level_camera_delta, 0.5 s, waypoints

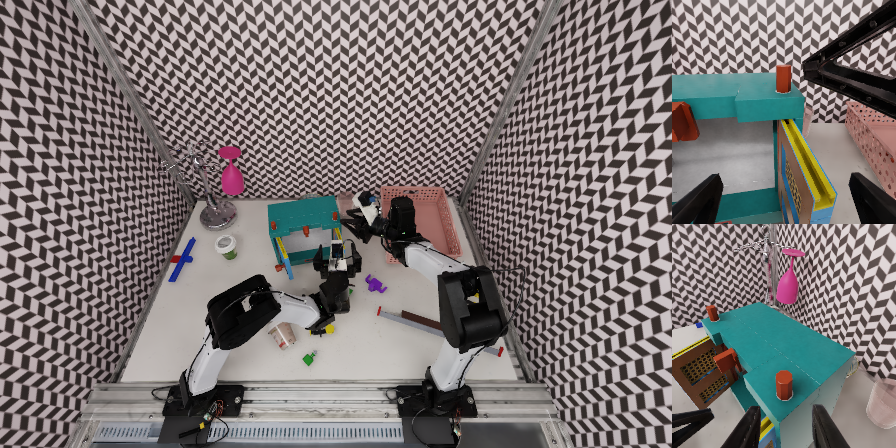R 25 650 562, -85 19 49, 50 0 87, 36. L -7 720 501, -4 -1 100, 100 -1 4, 89. Camera 878, -1 77 64, 100 1 0

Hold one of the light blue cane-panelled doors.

R500500500500500500499 L499504508499502502495
